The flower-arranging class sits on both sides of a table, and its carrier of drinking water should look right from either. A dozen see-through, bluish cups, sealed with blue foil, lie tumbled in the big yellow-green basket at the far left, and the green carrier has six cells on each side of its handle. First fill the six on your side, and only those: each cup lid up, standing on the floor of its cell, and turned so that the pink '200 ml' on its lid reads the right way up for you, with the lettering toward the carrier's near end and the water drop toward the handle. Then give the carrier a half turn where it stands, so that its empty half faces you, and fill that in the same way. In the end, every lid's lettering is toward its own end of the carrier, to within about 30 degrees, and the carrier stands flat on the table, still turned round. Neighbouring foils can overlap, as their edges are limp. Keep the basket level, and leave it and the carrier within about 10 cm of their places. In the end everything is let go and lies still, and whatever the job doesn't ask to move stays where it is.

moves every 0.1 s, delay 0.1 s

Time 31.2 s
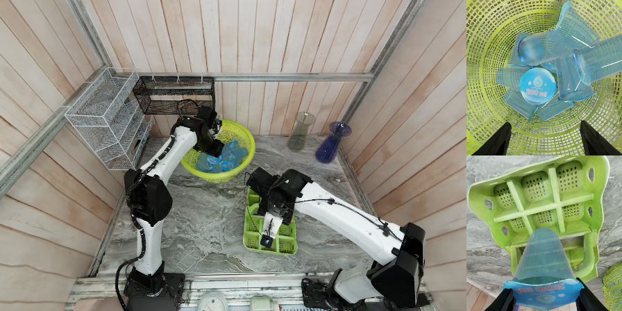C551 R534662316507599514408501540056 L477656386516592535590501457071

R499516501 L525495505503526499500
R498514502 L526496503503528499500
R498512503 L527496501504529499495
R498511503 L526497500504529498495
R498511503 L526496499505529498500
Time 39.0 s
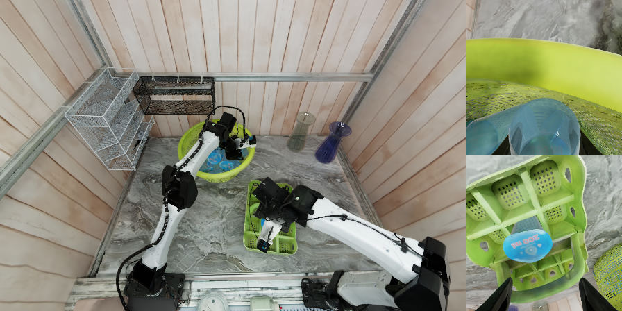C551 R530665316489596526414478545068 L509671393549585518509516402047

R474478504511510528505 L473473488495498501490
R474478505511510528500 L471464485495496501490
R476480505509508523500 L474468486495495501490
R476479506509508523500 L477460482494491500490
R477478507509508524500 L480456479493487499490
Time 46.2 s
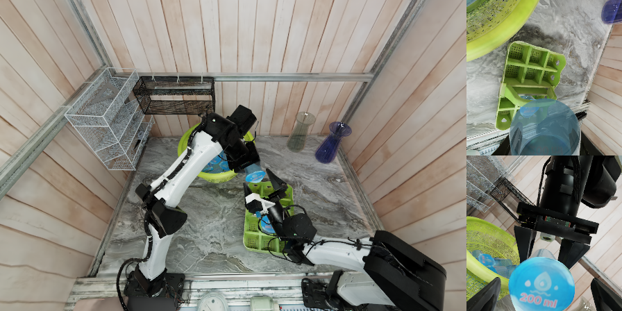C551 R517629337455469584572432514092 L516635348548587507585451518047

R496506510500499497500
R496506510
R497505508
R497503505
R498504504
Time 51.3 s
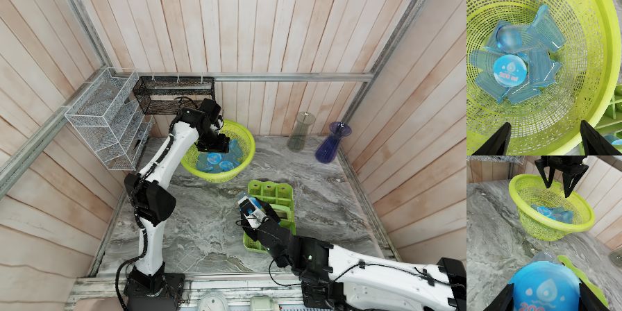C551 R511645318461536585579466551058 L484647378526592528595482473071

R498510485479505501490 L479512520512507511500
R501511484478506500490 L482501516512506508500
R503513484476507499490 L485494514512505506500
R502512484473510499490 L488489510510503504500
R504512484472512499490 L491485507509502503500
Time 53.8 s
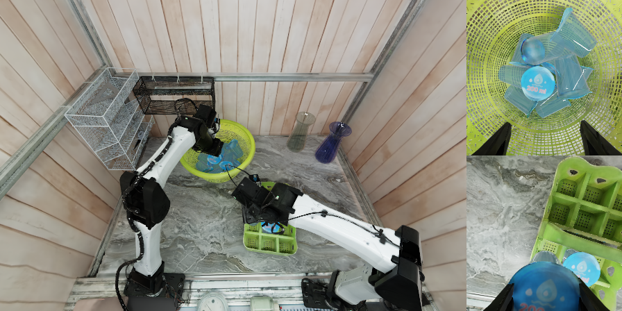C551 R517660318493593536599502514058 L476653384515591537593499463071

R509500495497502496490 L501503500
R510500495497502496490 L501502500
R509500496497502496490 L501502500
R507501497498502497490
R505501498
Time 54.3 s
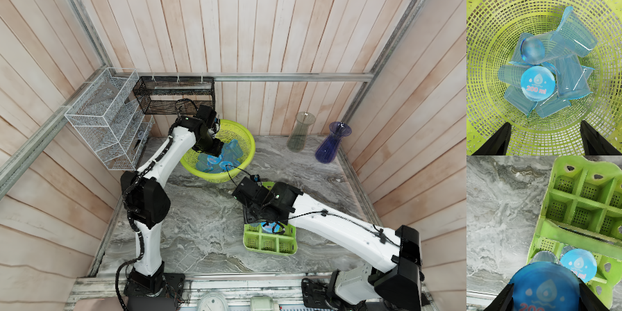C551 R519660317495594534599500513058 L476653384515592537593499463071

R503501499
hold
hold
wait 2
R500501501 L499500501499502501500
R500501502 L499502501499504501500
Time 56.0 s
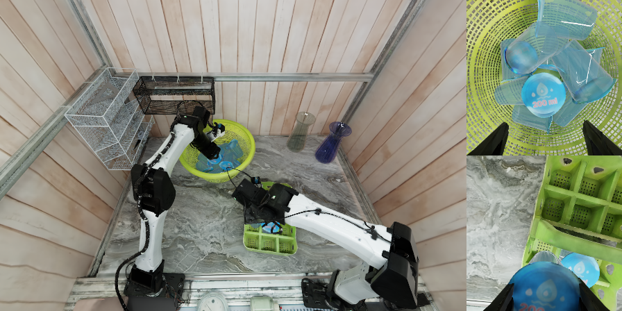C551 R520666318498594533599499510058 L473664390524594525568502427077

R496514504 L499513503501529497500
R496515503 L500513503502528496500
R497516501 L502513502501524496500
R498518501 L503513500501520496500
R499521500 L506511500500513496500
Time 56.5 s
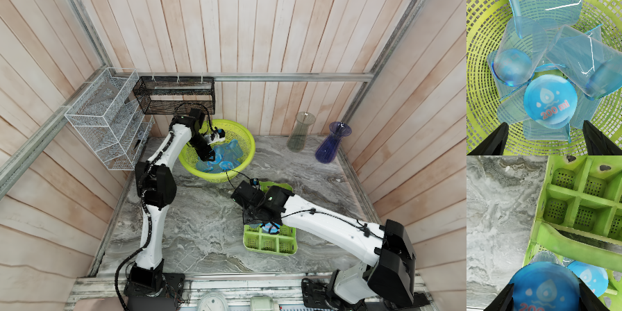C551 R519670319498594533600499510058 L472671393531593518543503410077

R499522500 L507509499500509496500
R499519501 L506506499500505496500
R498517501 L506504499500503496500
R497515501 L505505498499502497500
R498514501 L504504498499502497500
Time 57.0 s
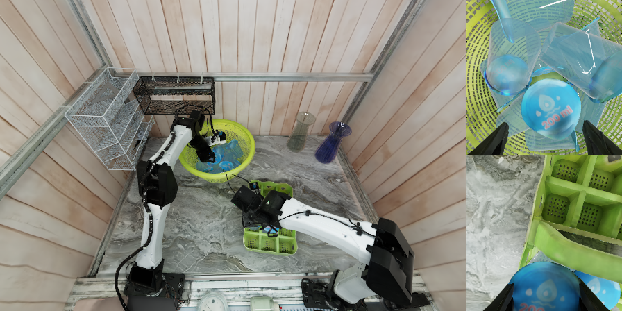C551 R519676319498594533600499510058 L472673394533593516536503407077

R498514501 L504503498499502497500
R499512500 L504504497498502497500
R499512500 L504504496498501497500
R500512499 L504504496498501497500
R500511499 L504504496498501497500
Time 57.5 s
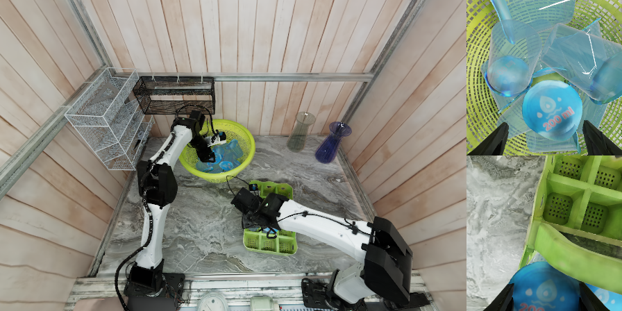C551 R519679319497594534600499509058 L473674394534593517535504407077

R500509499 L504502496498501497500
R500507500 L503501497498501498500
R500506499 L502500498
R500506499
R501506499
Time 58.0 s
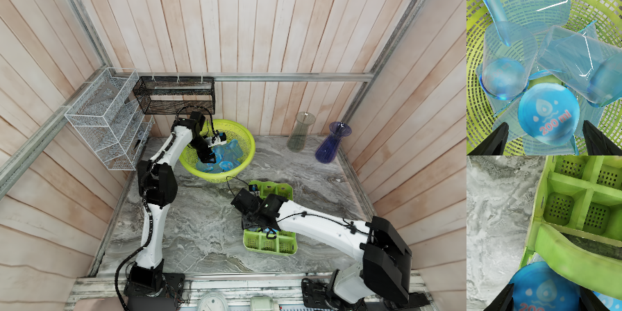C551 R519680319497594534600500509058 L474674394536592515535502406077

R501505499
R500503499
hold
L500498501
L500498501
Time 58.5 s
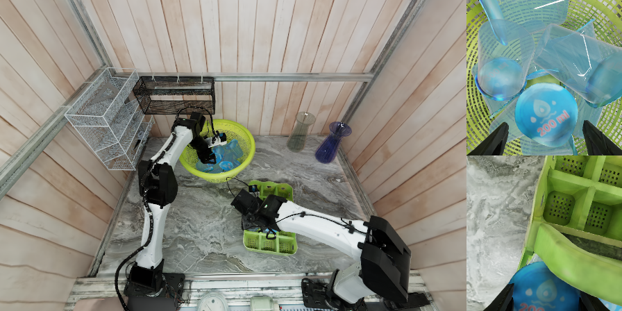C551 R519681319497594534600499510058 L474675393536592514534501406077

hold
hold
hold
hold
R500501499500500499514 L501502500
R500501499500500499511 L501504501
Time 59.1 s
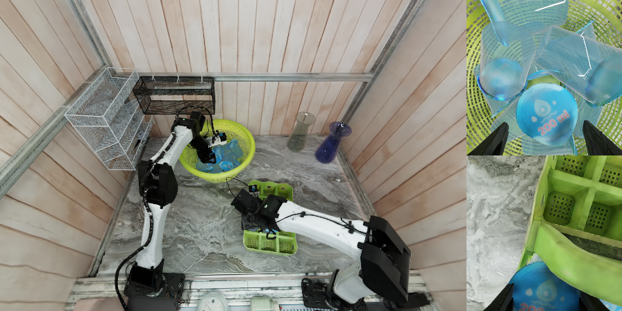C551 R519681319497594534599499510058 L474674393536592514534501406077

R501501499500500499509 L503508501500500500505
R503501499 L505513501500500500505
R502495499 L507520502
R502490498 L508525502
R502483498 L508523502
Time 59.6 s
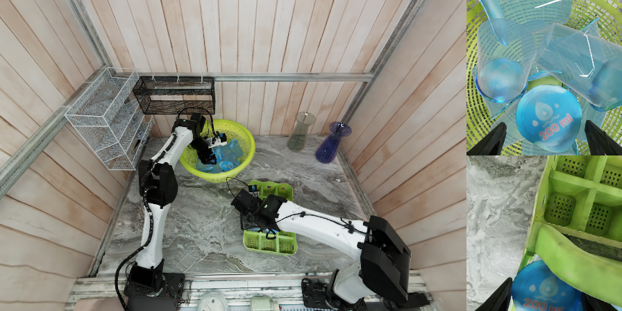C551 R519681319497594534599499510068 L474677394536592514534501406081

R500478498 L509518501
R499475499 L507513501
R499476499 L506510501
R499478498 L505510500
R498481499 L504511498
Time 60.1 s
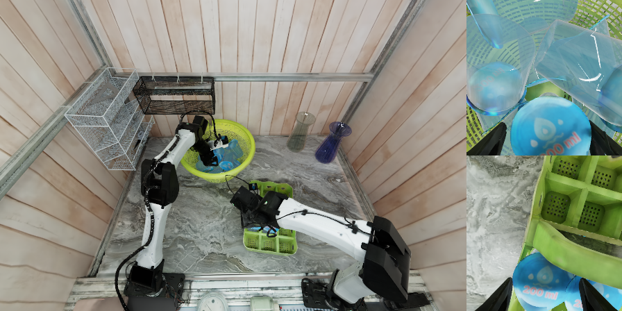C551 R520677319500595532599497510068 L476681395537592515534502406081

R497481499502501503500 L504511498
R496479499503501503500 L504510498
R496477499503501503500 L504510498
R495476500503501504500 L504510498
R496479500504501504500 L504509498
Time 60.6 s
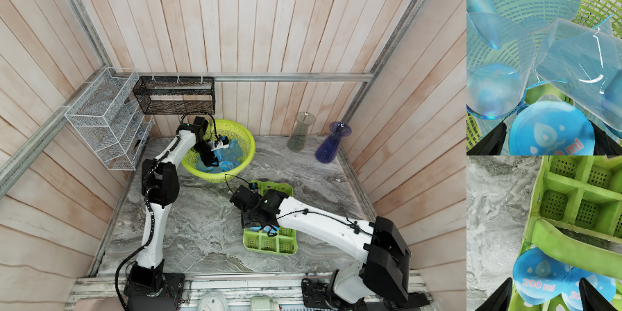C551 R520675318501595531599496511068 L476682395537592515534502406081

R496481500503501504500 L503509498
R497483500503501504500 L503508497
R496484500503501503500 L503507497
R496484501504501504500 L502507497
R495484501504501504500 L502505498
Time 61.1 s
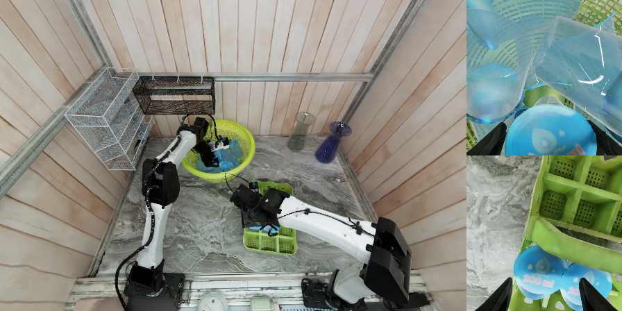C551 R520673318501595531599496511068 L477683395537592515534501406081

R496486501503501504500 L501502500
R497491502502501502500
R499497501
hold
R501502499
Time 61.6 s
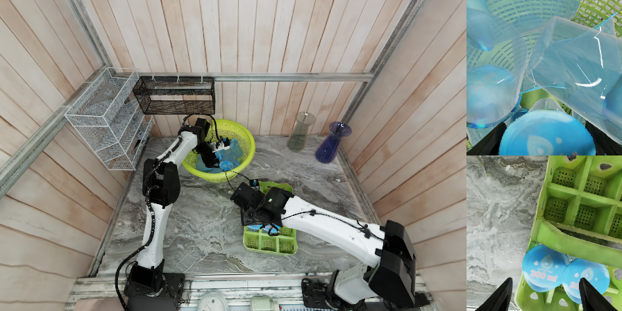C551 R519669318498594534600499509068 L477684395537592514535501406081

R500502500
R500502500
R500502500
R500502500
R500502500
R500502500
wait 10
L500500500500500500460
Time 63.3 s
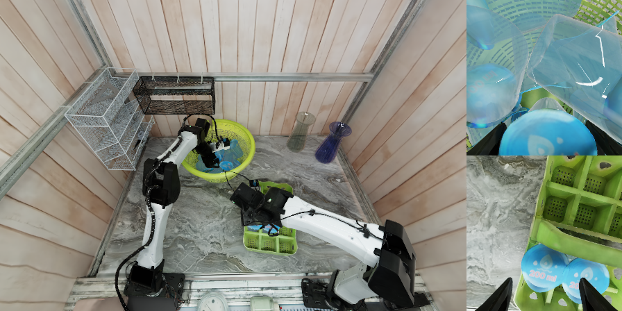C551 R519670318498594534600498509068 L477684395536592515535501406081

L500500500500500500460
L499500499500500500460
L498501497499500500460
L498501497499500500460
L498501497499500500460
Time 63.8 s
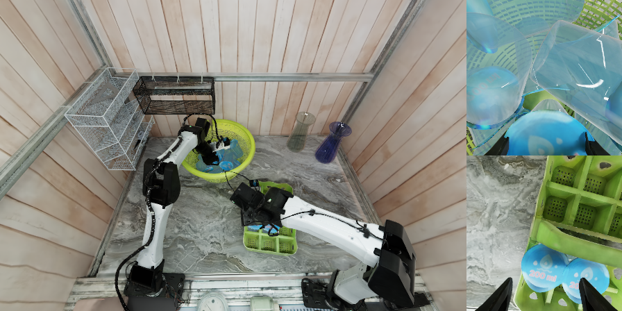C551 R519670318498594534600498509068 L478684395536592516535502406055

L499501497
L499501497
L499501497
L499500498
L500500498
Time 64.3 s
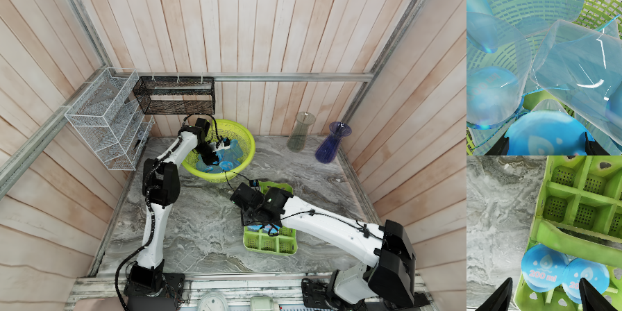C551 R519670318498594534600498509068 L478684395537592516535503406055

L500500498
L500500498
L500500498
L500500498
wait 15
R504496499 L499496499
R509491497 L499492500
R522482495500500500509 L498479500
R537472493500500500509 L497467501
R547469494500500500513 L498458506503499499490
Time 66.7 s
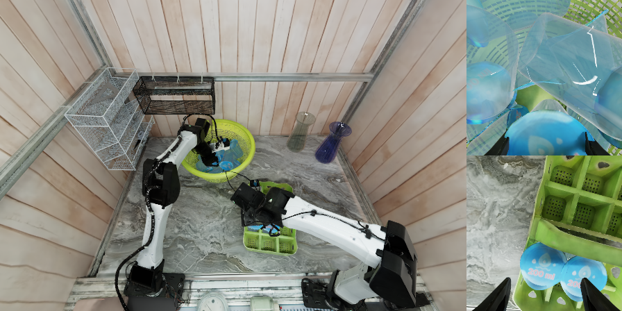C551 R521668318498594534600498509073 L477682392535593511534498406055

R552473496499499500508 L498455509506499499490
R549482496497498499500 L497457508506499498490
R545491498496497498507 L498456506506496498490
R542493501496496499507 L499453505507494498490
R535495501497495499500 L501456504507493498490
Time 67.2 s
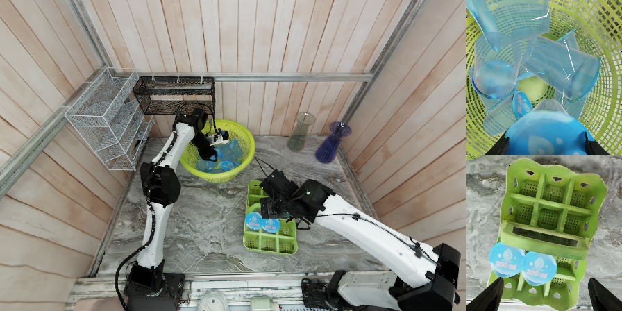C551 R539658321499593536600499505088 L476668389535593509535496406055

R525496500497495500500 L504452502509490498490
R516497498498494501500 L506448500510488498490
R512499497498495501500 L507441498511485498490
R509499496498496501500 L508443502513489497490
R504497496499497502500 L509438501515488496490
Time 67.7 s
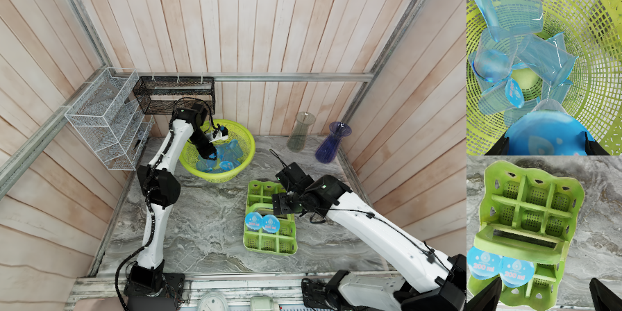C551 R548658323500594534600497507090 L476659384532594508545492411055

R501497495499497502500 L508437498516486496490
R501497495499498502500 L508434494516484497490
R501497495 L508443499516487496490
R501497495 L509446498515487496490
R502498496 L508450494514485497490
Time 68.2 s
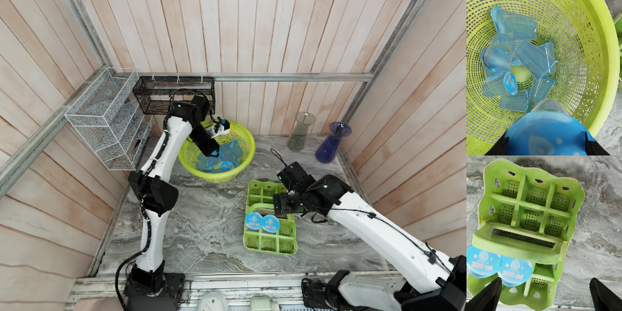C551 R548657323499594534600498509090 L479645376531594516557495418055

R502499497 L508448488513483497490
R501501498 L508453494513487497490
R500502499 L508454491514486496490
L507458487514485497490
L508458480513484497490
